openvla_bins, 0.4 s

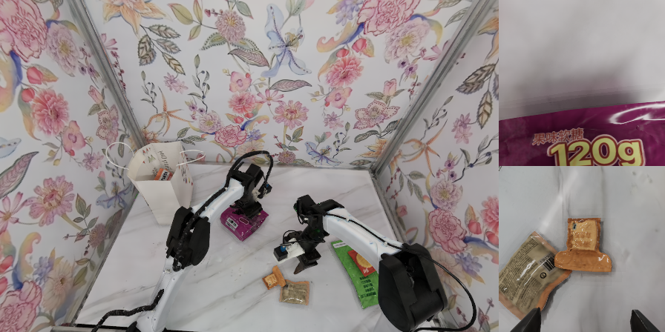R 138 315 739, -40 79 47, -46 -61 65, 68. L 4 189 923, 15 59 79, 62 57 -54, 57. Camera 834, 0 -69 -72

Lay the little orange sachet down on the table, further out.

121 131 128 130 114 121 181 128 128 128 128 128 128 148
